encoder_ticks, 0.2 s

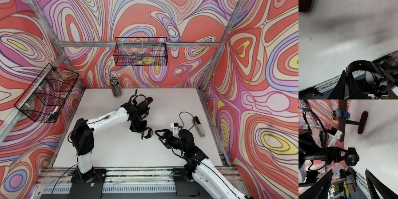R joints 29 30 16 -8 -27 75, 185 -119 172, 51 79 -33, -12 -32 -94, 74. L joints -49 110 92 -65 15 -38, 229 -17 124, -12 -27 -96, -17 -94 29, 6. Camera -125 -61 899, 63 0 -78, -1 -100 0
2377,2393,2225,1960,1746,2900,74,1494,3299,3099,1308,2218,1616,6

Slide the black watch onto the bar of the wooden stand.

2384,2402,2229,1950,1752,2903,74,1499,3297,3106,1310,2230,1617,0
